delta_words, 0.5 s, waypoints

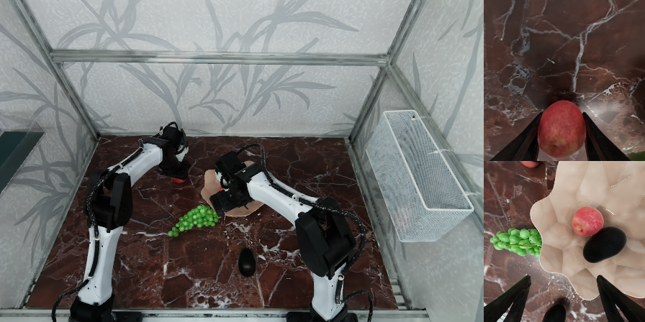R -29 796 457, -24 94 23, 85 9 51, 93. L -233 873 628, 7 96 26, 97 0 -26, 53. Camera 902, 1 78 63, 100 -1 0

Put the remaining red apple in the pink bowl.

R right 50 up 9 near 150 tipnear 1 cw 25 tipright 6 open 1 L right 111 up 99 near 21 tipaway 13 tipright 4 close 7
